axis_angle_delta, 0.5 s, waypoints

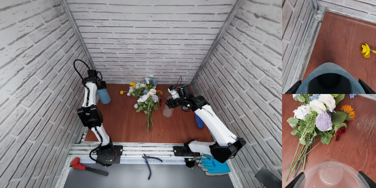R 297 -166 275, 56 27 -79, 43 -90 0, 69. L 472 438 237, 56 16 -81, 28 -96 0, 76. Camera -131 64 894, 63 0 -78, 1 -100 1

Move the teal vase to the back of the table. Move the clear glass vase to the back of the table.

right position: 12.1 -9.0 0.3; rotation: 0.06 -0.24 -0.97 18.5; gripper: 2.7
left position: 6.2 -3.4 4.4; rotation: 0.26 -0.96 -0.06 6.5; gripper: 3.5
